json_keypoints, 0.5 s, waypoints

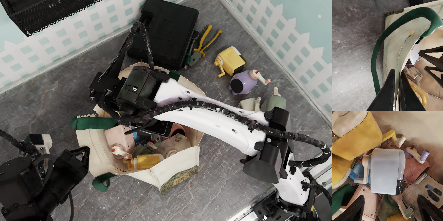R 362 -76 158, 9 -9 -99, -74 -67 -1, 78. L 371 96 187, 48 -62 -62, -1 -71 71, 5. Camera 160 1 820, 29 -18 -94, -53 -85 0
{"right": {"points": [351.9, -65.0, 276.9, 398.7, -42.9, 158.1, 326.3, -108.4, 157.5]}, "left": {"points": [313.2, 170.5, 261.5, 370.9, 87.3, 195.9, 371.0, 104.8, 178.4]}}

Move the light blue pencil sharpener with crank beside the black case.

{"right": {"points": [350.8, -60.3, 217.4, 405.1, -43.5, 99.6, 325.7, -110.6, 99.3]}, "left": {"points": [313.2, 170.5, 261.3, 370.8, 89.0, 193.8, 370.9, 103.2, 179.8]}}
